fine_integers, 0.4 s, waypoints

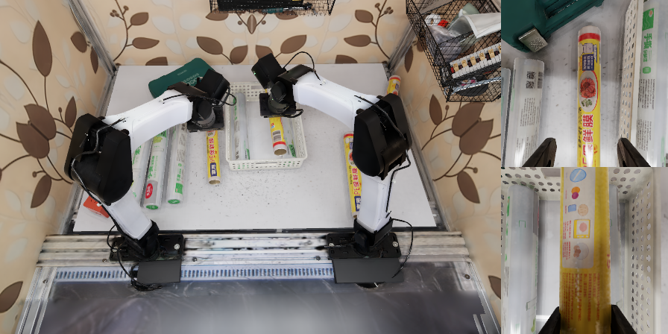R 397 -67 134, 45 2 -89, 5 -100 1, 39. L 352 140 132, 46 4 -89, 8 -100 -1, 56. Camera -194 17 839, 48 -1 -88, -1 -100 0
39670,-6651,13441,-30489,-832,-7272,3875,35202,13974,13213,-30266,-1229,-7345,5567

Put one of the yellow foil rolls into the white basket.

41219,-6035,9270,-30551,-367,-7334,2748,35084,14741,7411,-31455,-2047,-7565,5576
